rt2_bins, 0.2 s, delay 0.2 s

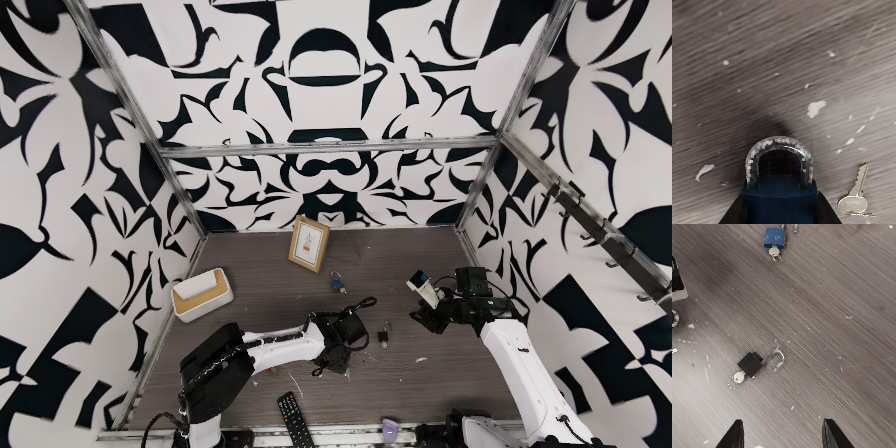R 273 -240 184, 43 47 -77, 71 -71 -4, 46. L 195 1 22, 9 -4 -100, -35 -93 1, 37. Camera -62 -17 877, 70 0 -72, -2 -100 -2

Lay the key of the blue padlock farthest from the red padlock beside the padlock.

0 128 128 128 127 128 129 132 128 128 128 128 128 128 255
